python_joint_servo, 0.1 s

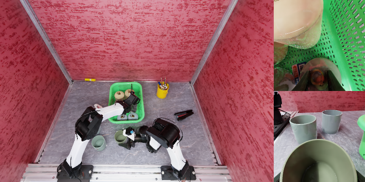R joints 46 121 24 81 -38 -8, 193 43 51, 8 97 -22, 100 -8 -1, 82. L joints -40 129 94 -21 -18 -24, 453 -12 41, 60 -11 -80, -19 -98 -1, 29. Camera -96 -51 923, 62 0 -78, 1 -100 1
right.servo_j([0.798, 2.103, 0.424, 1.410, -0.666, -0.144])
right.gripper.move(0.082)
left.servo_j([-0.700, 2.259, 1.633, -0.360, -0.306, -0.416])
left.gripper.move(0.029)

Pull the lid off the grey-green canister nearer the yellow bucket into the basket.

right.gripper.move(0.041)
left.servo_j([-0.704, 2.280, 1.650, -0.335, -0.327, -0.430])
left.gripper.move(0.017)
